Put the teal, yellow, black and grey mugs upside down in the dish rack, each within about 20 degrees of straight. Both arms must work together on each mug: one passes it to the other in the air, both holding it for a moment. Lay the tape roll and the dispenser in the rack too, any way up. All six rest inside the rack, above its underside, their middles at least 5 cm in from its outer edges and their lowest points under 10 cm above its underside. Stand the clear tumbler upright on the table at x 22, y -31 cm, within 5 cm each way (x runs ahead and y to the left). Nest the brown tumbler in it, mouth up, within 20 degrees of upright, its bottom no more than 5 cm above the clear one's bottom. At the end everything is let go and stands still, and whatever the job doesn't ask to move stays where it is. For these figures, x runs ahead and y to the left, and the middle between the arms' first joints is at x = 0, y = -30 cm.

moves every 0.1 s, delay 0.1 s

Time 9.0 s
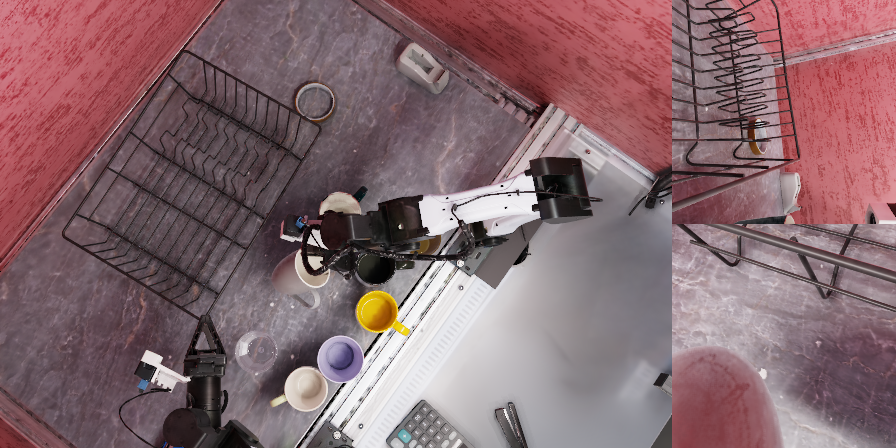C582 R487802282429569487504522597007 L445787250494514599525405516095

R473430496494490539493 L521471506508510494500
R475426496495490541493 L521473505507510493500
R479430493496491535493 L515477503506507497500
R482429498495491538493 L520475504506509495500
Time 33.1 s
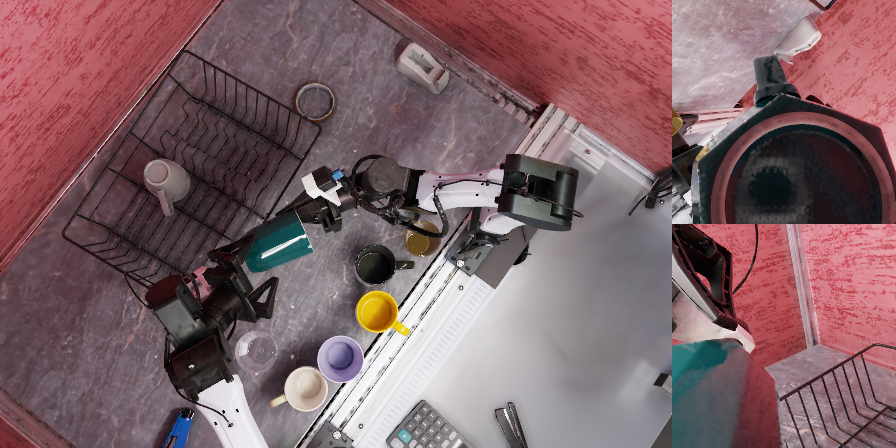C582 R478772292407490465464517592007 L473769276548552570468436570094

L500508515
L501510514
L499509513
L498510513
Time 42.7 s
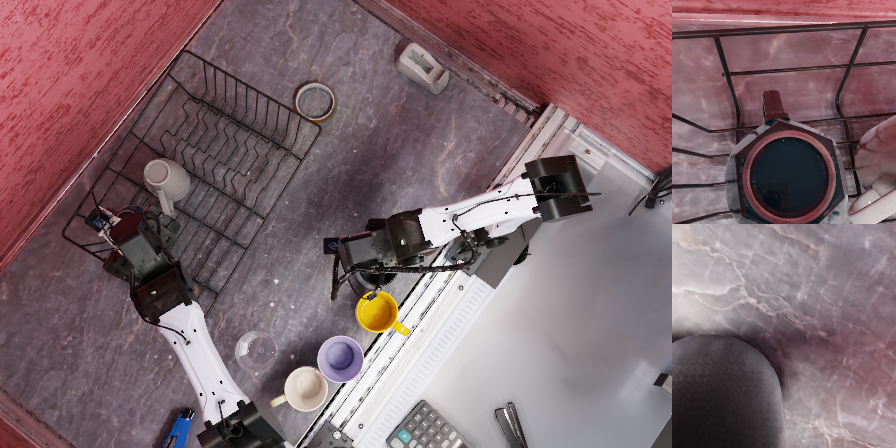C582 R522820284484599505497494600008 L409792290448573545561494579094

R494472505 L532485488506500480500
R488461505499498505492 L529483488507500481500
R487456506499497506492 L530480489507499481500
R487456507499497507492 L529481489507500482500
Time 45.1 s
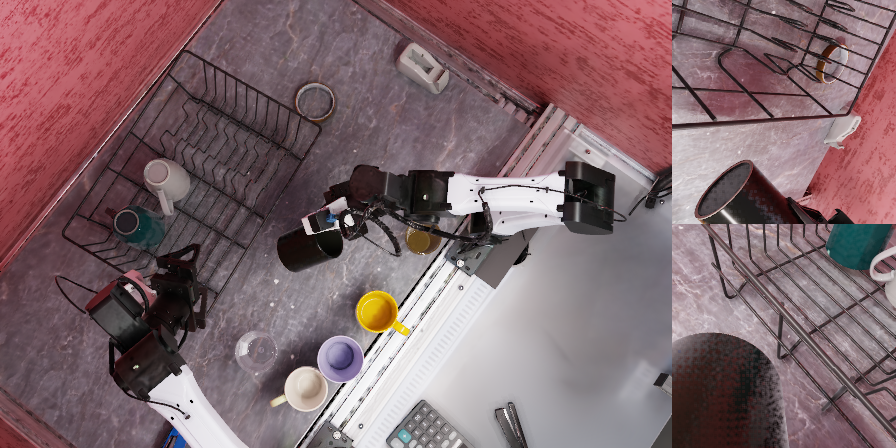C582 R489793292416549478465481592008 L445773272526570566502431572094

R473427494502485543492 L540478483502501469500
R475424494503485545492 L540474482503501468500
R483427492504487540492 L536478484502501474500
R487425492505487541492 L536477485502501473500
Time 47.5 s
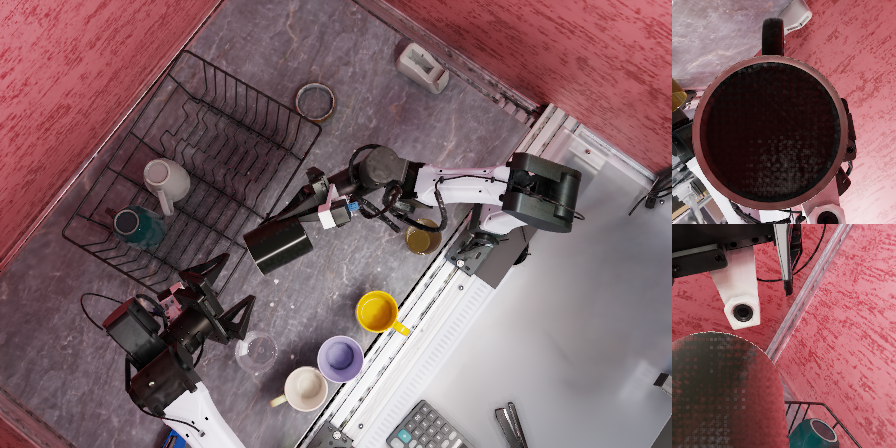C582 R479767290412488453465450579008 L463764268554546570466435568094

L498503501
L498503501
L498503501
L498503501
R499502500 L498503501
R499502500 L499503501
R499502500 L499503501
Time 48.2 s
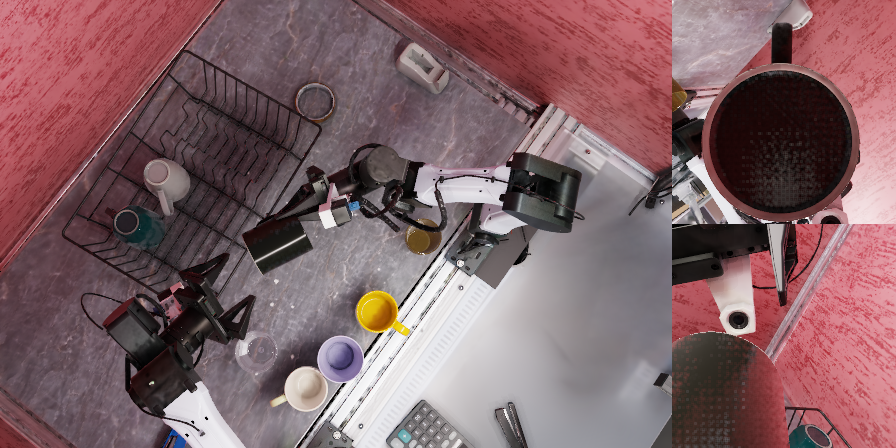C582 R479766290412487453465449579008 L463764268554546570466435568094

R499502500 L499502501
R499502500
R499502500
R499502500
R499503500
R500502501 L507504508
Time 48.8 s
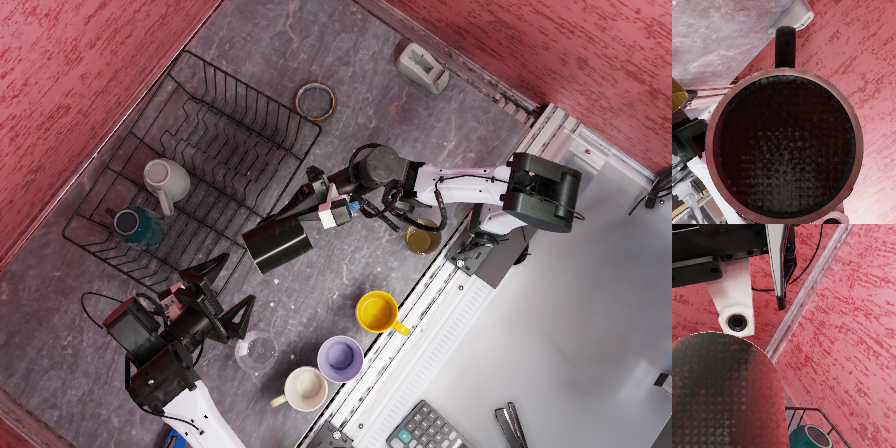C582 R479766290412487453465449579008 L463764268555546570466436569094

R500502501 L515508516
L519511523
L516507524501497502500
L510501522503495503500
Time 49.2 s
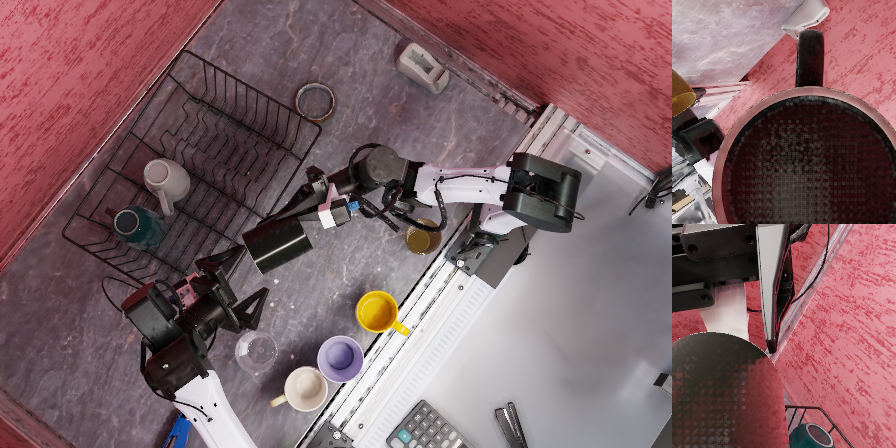C582 R478766290412488454465449579008 L469770273558547567467438571094

L508498519503495503500
L505495512502496502500
L503494510502497501500
R500498500 L501495508502497501500
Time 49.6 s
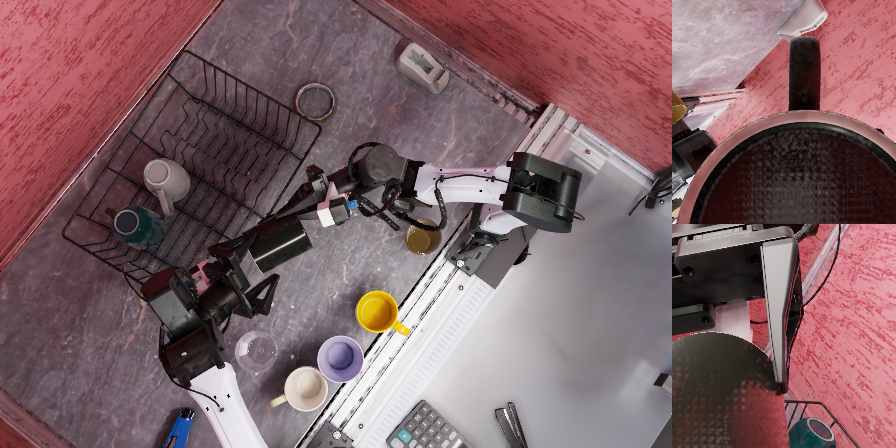C582 R478767291412489454465450579008 L473773278556547568468437571094

R500498500 L502497508502497501500
L503498508501497501500
L501497507501497501500
L502497507501497501500
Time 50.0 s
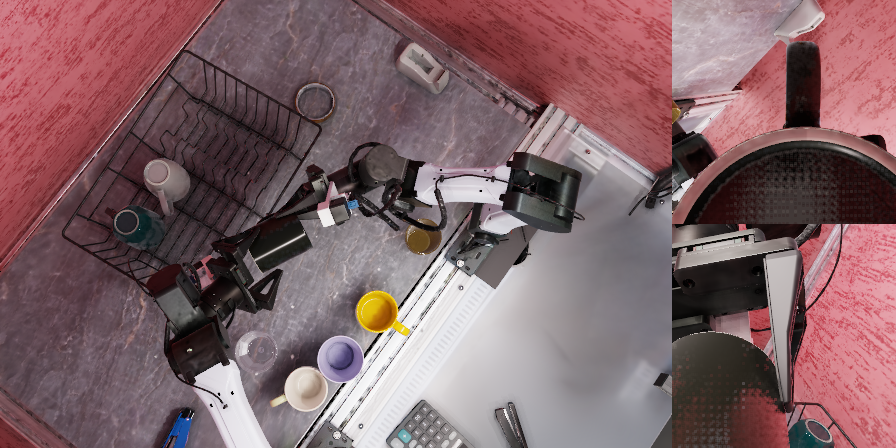C582 R478766291412488454465450579008 L474773280556547568467437570094

L502498507501497501500
L501498507501497501500
L500497505
L498497503
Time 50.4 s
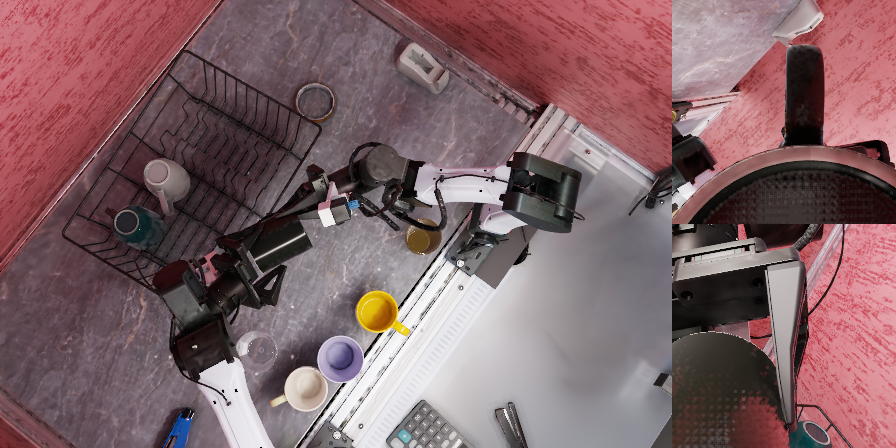C582 R478766291412488454466449579008 L476774282556546569467436570094

L497496502
L497496501
L497496501
L497496501
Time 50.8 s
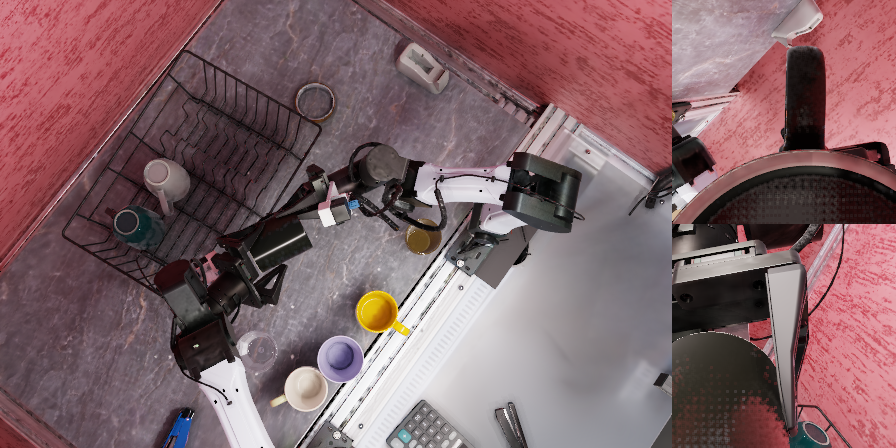C582 R478766291412488454466449579008 L476774282555547569467436570094

L498496501501498501460
L499496501501499501460
L501498498500500500460
L500498498500500500460
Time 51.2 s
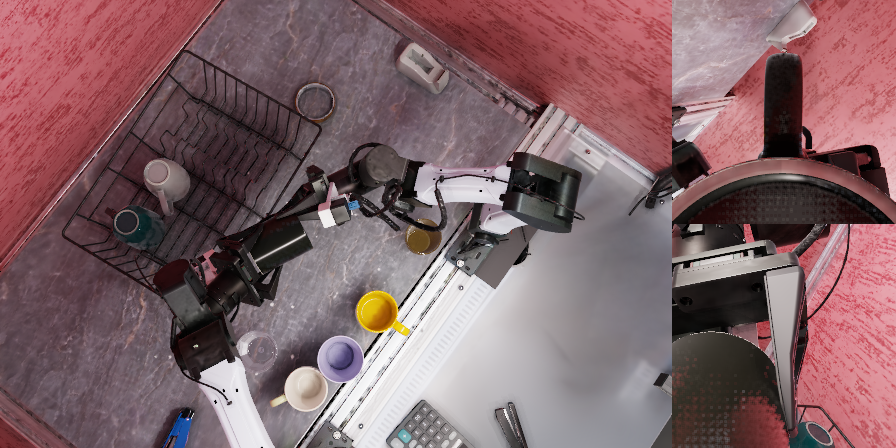C582 R479766290412488453465449579008 L475774283554546570466435568080

L501498498500500500460
L500498498
L501498498
L501498498
L500498498
L500499499
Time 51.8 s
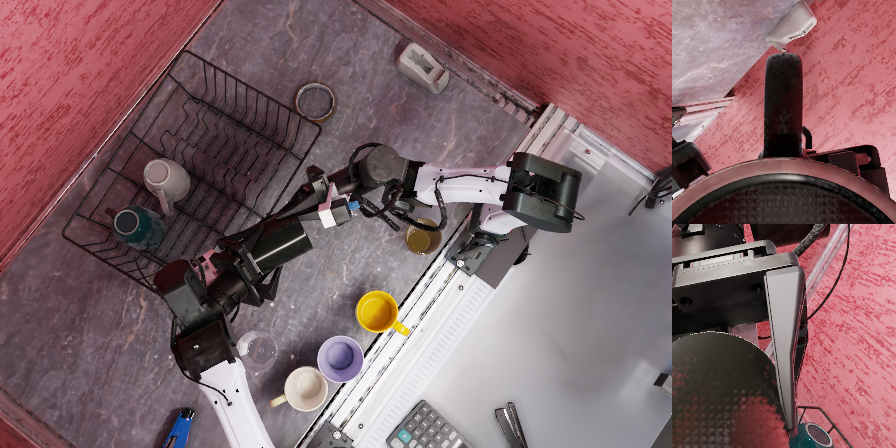C582 R479766290412488453465449579008 L475773283554546570467435568080

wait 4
R499502501499501499530 L489501495500500502490
R499503500499501498530 L477503492500501504490
R513503506500500498522 L473505498502502512490
R526505510500498497500 L471503509506504521490
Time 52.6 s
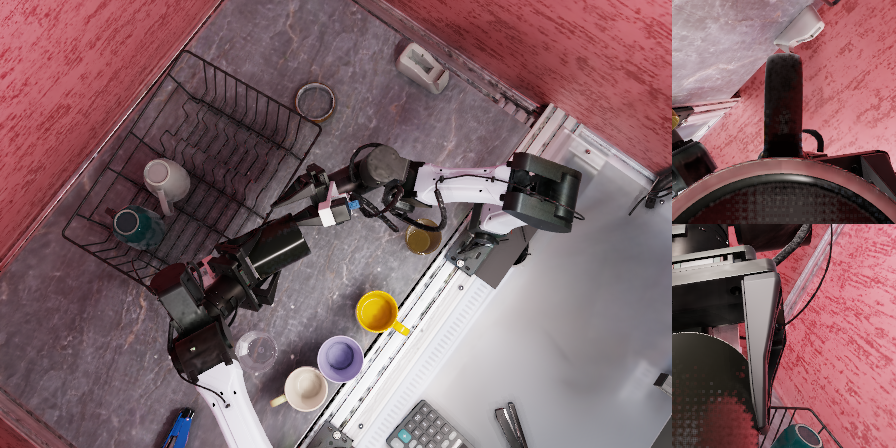C582 R478765291411486456468448579036 L473774280553549569467437570080

R534511506498498491500 L475506518508507526490
R535516499497497486500 L476509521507507529490
R523531484495496476500 L476508523508508531490
R509553477492497466500 L476500524511509532490
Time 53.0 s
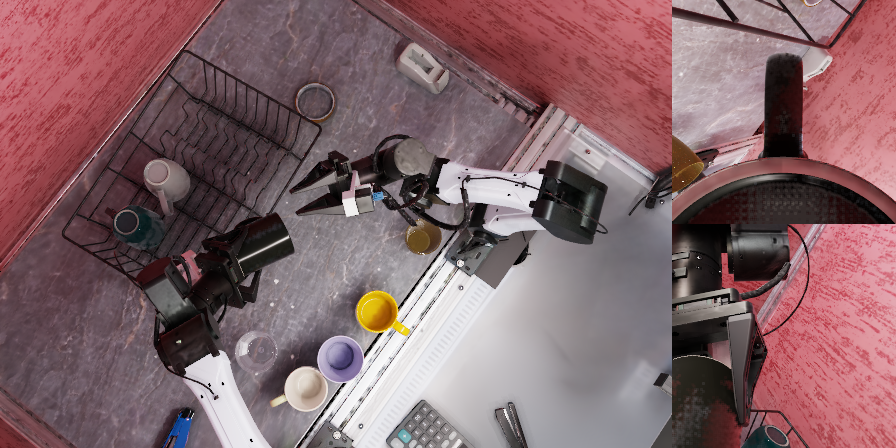C582 R487757295410481460476445580037 L466778282545558568482432571080

R500567475492499459500 L478494526513511533490
R499569476493501457500 L479492528513512533490
R504562479496503458500 L479493529512512533490
R509556480498504460500 L478494530512512533490
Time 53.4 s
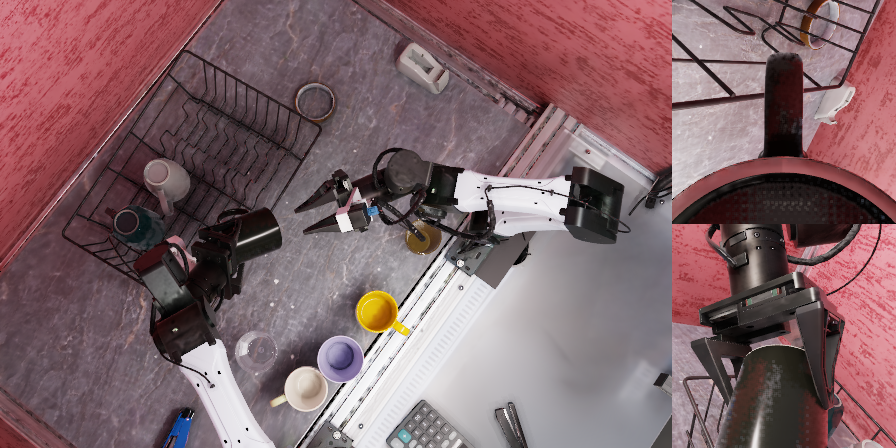C582 R488765288408501461464457583037 L460780286534566567507427568080

R515555480500504460500 L478494530511512533490
R519556480501504460500 L478494530511512533490
R524556481502504460500 L478493531511513533490
R528555481502503460500 L478493531511513534490
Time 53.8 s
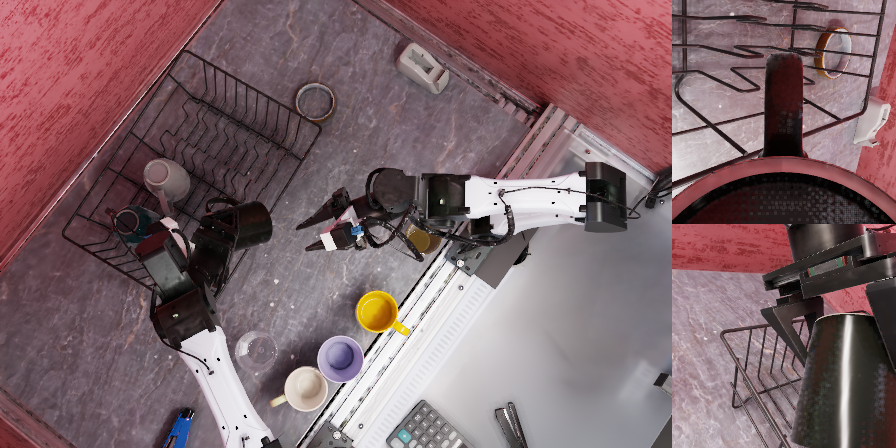C582 R489771282409525467460467585037 L455782291523572566533431564080

R532552482503503460500 L477493532510513534490
R535550483503503460500 L477493533510513535490
R537550483503504459500 L476493534510513535490
R540551484504504459500 L476494534509513535490
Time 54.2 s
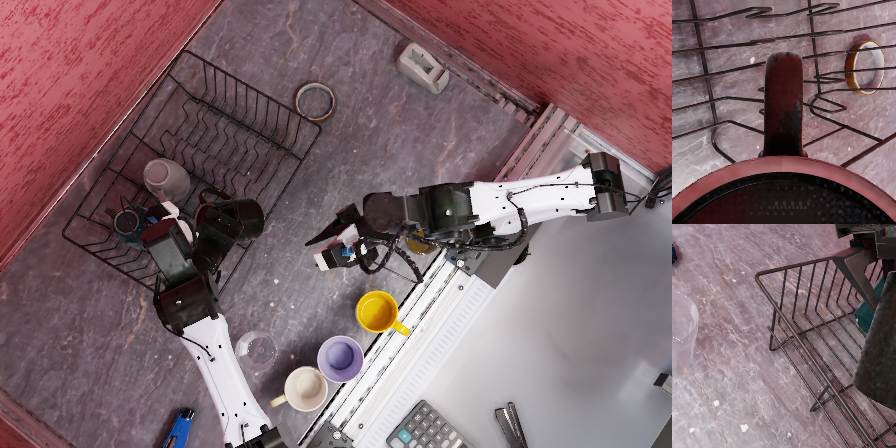C582 R494777276417548472456474586037 L452786295512577563557442559080

R544550484505504459500 L476495535509513535490
R546547485506504459500 L476495535508513536490
R549545486507505460500 L477497535507514536490
R551543487508505460500 L477498534506514536490
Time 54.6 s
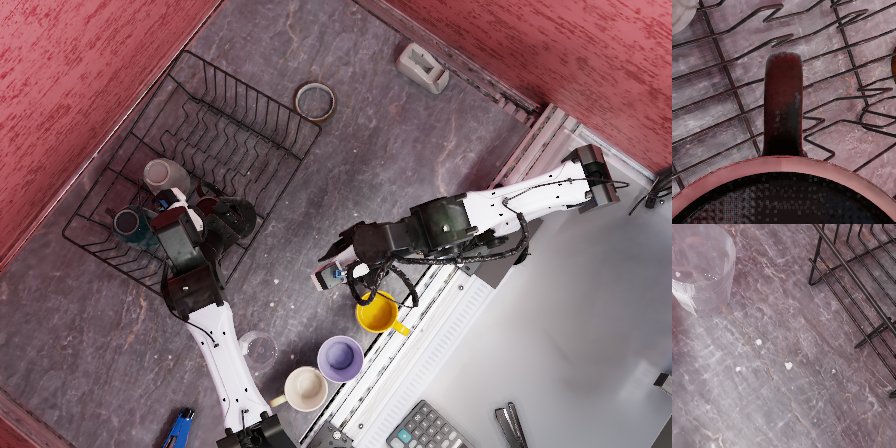C582 R500783270431570479454482587037 L449792298501580559576461551080

R554542489509506460500 L478501533505514535490
R555540491510506460500 L478503531504513535490
R556538493511506462500 L480512529504511530490
R555535497511506465500 L482520526504509525490
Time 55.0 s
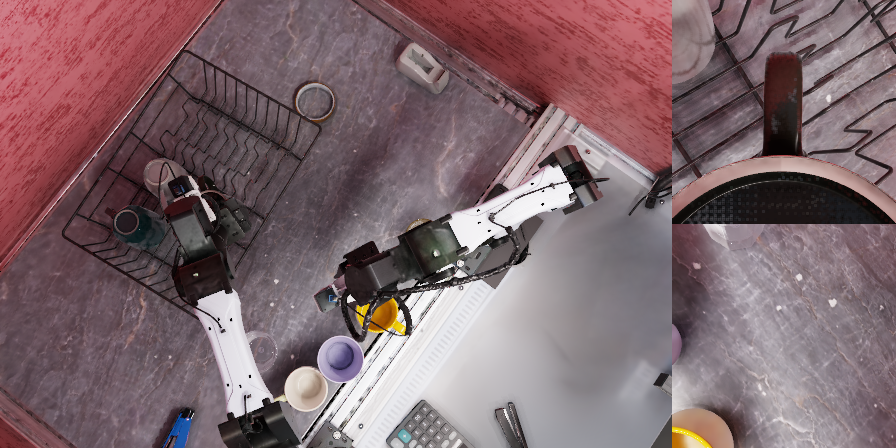C582 R507789263450586487455487588037 L447797301489582556590484540080

R552531501511506468500 L484524523505506520490
R544530505509505473500 L484520523506504516490
R537529507508503477500 L486511524509502513490
R534528508507502480500 L487502527511502511490
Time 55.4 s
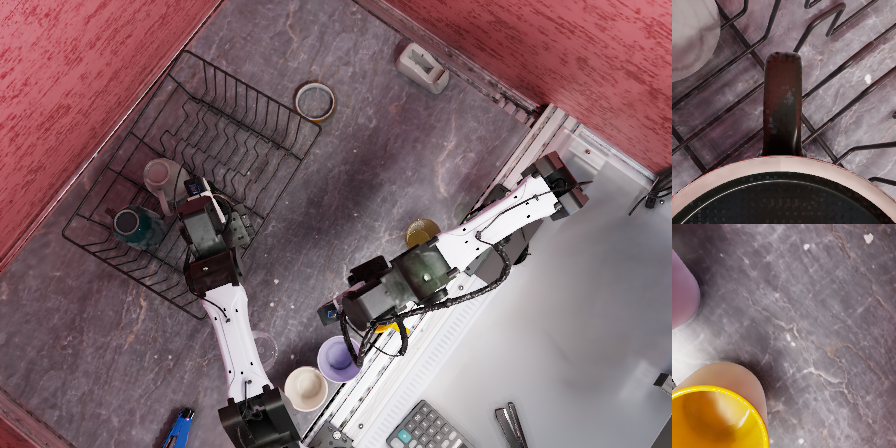C582 R513794260464593494457489590037 L446809300484584552594497534080

R532527508506500482500 L488499526512501510490
R532527507506500482500 L489497526512501509490
R531528508506499482500 L489498524511501508490
R531529508506499482500 L490498523510501508490
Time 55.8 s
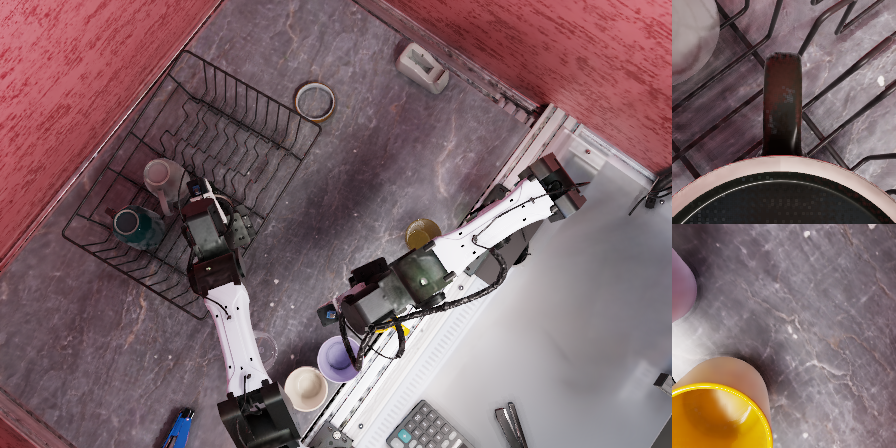C582 R514796260466594496459489591037 L445813301482583553594499534080

R531530508506499482500 L490498523510501507490
R530529507505499483500 L490499522509501507490
R530527507505499483500 L491500521508501507490
R529524507505499483500 L491500520508501506490
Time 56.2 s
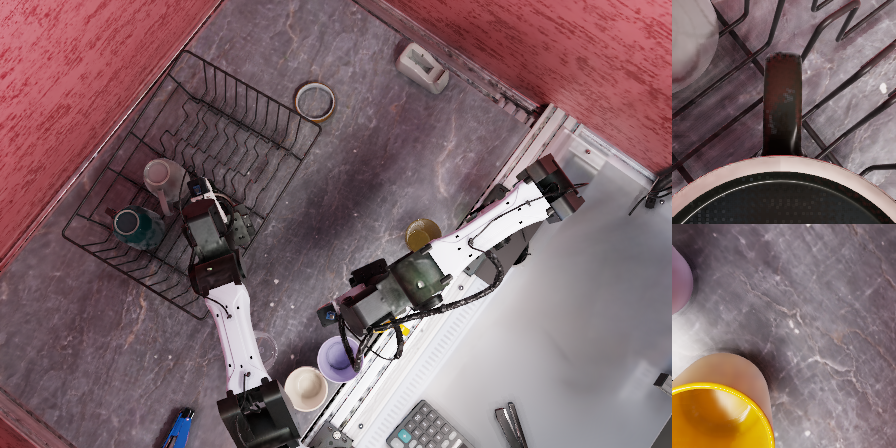C582 R514798260468595497459489591037 L445814302481581555594499533080

R529523507505499484500 L492499519507500506490
R529522507505498484500 L492499519507500506490
R529521507504498484500 L492499519507500506490
R530521508504498484500 L492499519507500506490
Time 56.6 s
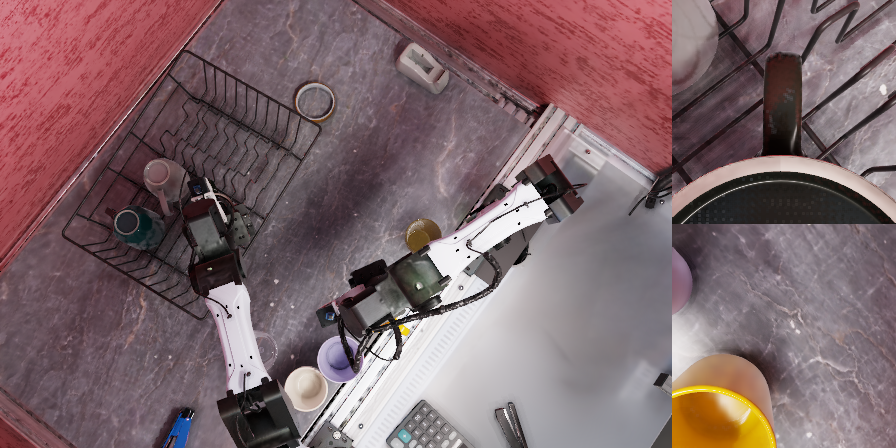C582 R514799260468595498460489591037 L445814302481581555594499533080

R529519507504498485500 L491499518507500506490
R525513507503499487500 L491499517507500505490
R519507506503499490500 L491499514507500504490
R513504505502500493500 L491499512506500504490
